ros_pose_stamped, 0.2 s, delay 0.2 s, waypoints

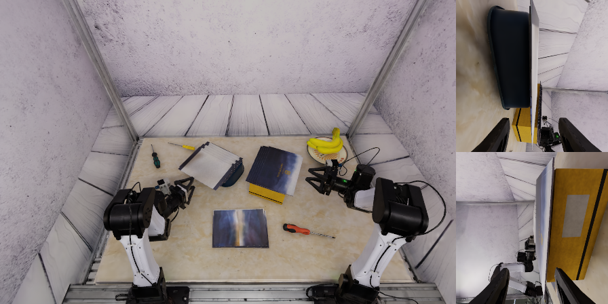R 407 -262 124, 45 89 -7, -4 -5 -100, 51. L 394 225 89, 82 -56 -11, 10 -6 99, 50. Camera -130 58 880, 66 1 -75, 0 -100 -2
right_pose: {position: {x: 0.4067, y: -0.2617, z: 0.1237}, orientation: {x: -0.709, y: 0.172, z: -0.155, w: 0.666}}
right_gripper: {position: 0.0505}
left_pose: {position: {x: 0.3938, y: 0.2248, z: 0.0886}, orientation: {x: 0.658, y: 0.351, z: 0.309, w: 0.590}}
left_gripper: {position: 0.0502}

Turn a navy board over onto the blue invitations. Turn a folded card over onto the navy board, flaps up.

right_pose: {position: {x: 0.4175, y: -0.2471, z: 0.1074}, orientation: {x: -0.701, y: 0.173, z: -0.178, w: 0.669}}
left_pose: {position: {x: 0.4157, y: 0.2100, z: 0.0843}, orientation: {x: 0.652, y: 0.353, z: 0.314, w: 0.593}}
